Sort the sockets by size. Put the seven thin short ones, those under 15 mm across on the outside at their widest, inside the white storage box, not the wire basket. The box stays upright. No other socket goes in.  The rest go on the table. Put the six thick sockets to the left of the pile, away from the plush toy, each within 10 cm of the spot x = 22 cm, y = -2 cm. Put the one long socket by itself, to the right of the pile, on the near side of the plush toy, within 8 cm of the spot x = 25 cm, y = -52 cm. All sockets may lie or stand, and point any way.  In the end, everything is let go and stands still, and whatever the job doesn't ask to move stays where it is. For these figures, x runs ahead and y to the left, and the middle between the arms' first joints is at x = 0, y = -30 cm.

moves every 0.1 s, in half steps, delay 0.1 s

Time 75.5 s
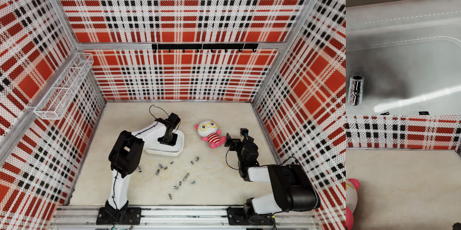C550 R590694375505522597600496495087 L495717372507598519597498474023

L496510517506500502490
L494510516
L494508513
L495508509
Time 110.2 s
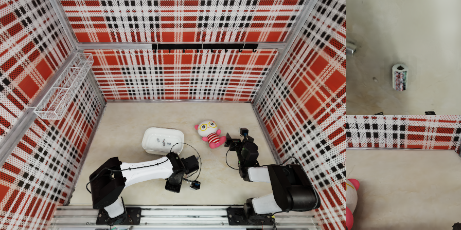C550 R590694375505522597600496495087 L503710309498600500477499403033

L505502504
hold
hold
hold
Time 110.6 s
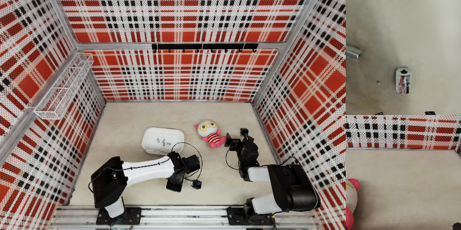C550 R590694375505522597600496495087 L503710309498600500476499403033

hold
L503518500500502500500
L506534499499504502500
L507544498500506503500
L499538494
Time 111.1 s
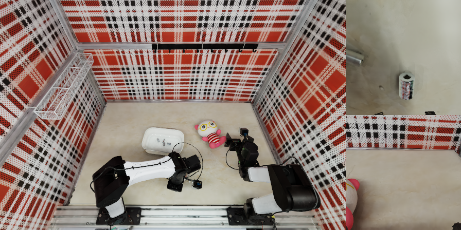C550 R590694375505522597600496495087 L505713310499600500476499403033

L494536492
L491532495
L491534495
L490532494
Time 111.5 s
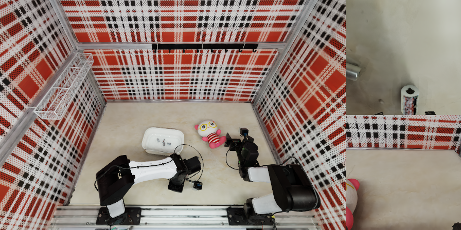C550 R590694375505522597600496495087 L505716310499600500475500403033

L490530494
L490524494
L490526494
L490526494
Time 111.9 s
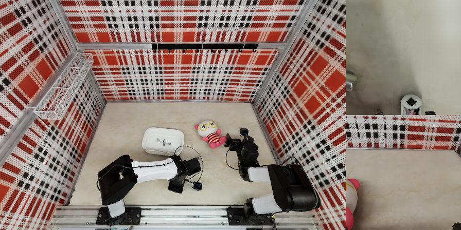C550 R590694375505522597600496495087 L506719310499600500475500403033

L485524493
L485518493
L485514493
L488512493
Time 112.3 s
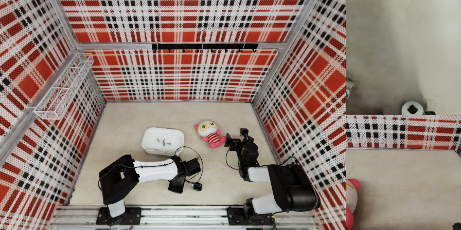C550 R590694375505522597600496495087 L506720310499600500475500403033

L485512493
L485512493
L487510494
L493506496
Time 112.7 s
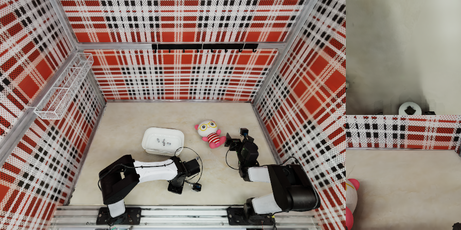C550 R590694375505522597600496495087 L504721310498600500475499403033

L497502497
hold
hold
hold
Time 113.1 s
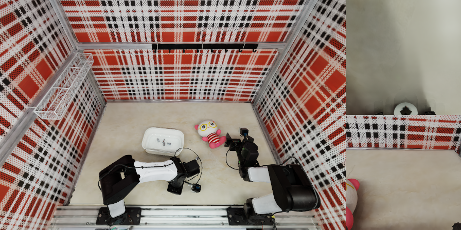C550 R590694375505522597600496495087 L504722309498600499474499403033

hold
L499500502500500500467
L499500502500500500467
L500500500500500500485
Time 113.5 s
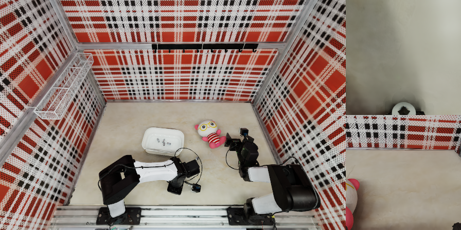C550 R590694375505522597600496495087 L504722309497600500474499403016

L500500500500500500485
L500500500500500500485
L499478502
L497456500
L478446505500490500490
L461436512501482496490
L422438521502456494490
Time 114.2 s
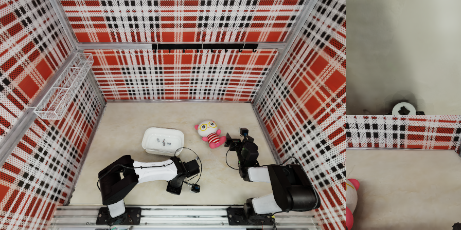C550 R590694375505522597600496495087 L502718309496600499475498403016

L385446529501430496490
L359462528499408502490
L359468525499396502490
L369476523500390500490
